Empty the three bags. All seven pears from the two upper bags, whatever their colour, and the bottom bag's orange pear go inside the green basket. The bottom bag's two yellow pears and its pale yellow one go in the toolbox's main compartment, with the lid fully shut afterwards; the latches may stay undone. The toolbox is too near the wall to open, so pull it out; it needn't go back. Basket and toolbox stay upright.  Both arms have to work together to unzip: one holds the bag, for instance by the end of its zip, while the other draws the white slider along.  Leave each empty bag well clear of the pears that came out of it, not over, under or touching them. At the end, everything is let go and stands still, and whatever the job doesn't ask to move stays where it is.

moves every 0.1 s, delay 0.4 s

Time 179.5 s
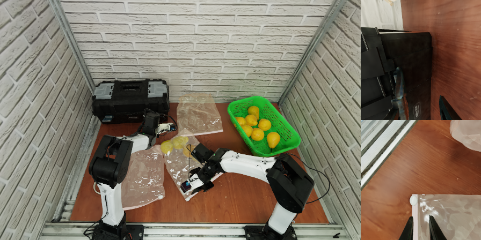C552 R511716316453584472443496582021 L463708405496557582500582443045

R501499494496499499500 L502475495498485480507
R501500495 L503472495499483478507
R501500496 L504468496500482476507
L504466496500481476500
L504465496501481476500
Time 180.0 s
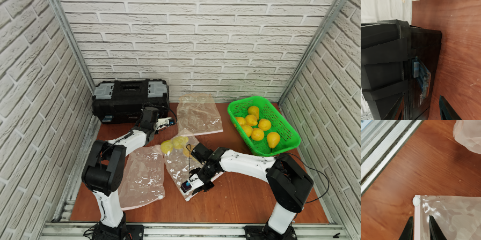C552 R511715314454583469442498581021 L463699403495559580513580442046

L505466495501481476500
L505469495501481476505
L505471496500481476505
L505472497501481476506
L505473498501481477500
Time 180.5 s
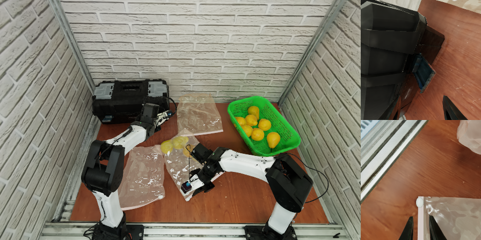C552 R512715313454582467441500581021 L463696402494566575545569443054

L505477498501481477505
L505480499500481477500
L505484500500480477505
L505487502500480478500
L504492503499480478506
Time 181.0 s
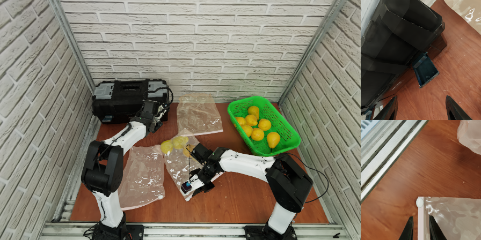C552 R512715313454582467441500581021 L463694401493570571573552456062

L503496503498480479500
L503498503498479479505
L504498503498479479500
L503497504499479479505
L502496505499479479500
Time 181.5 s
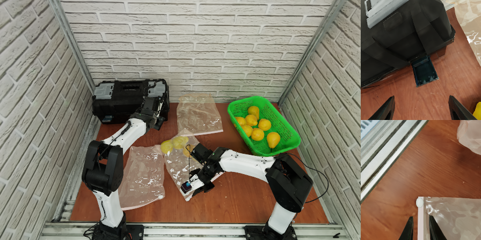C552 R512715313454582467441500581021 L464692401495573568592530474070

L501494504500485485500
L500491504501490490500
L500490503501495495500
L500489503502497497500
L500488503502498498500
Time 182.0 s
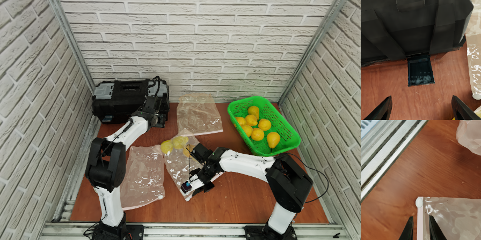C552 R511715313454582467441500581021 L465695401497577564600507497077

L499489504
L499489503
L499492502
L499496500
L500497499
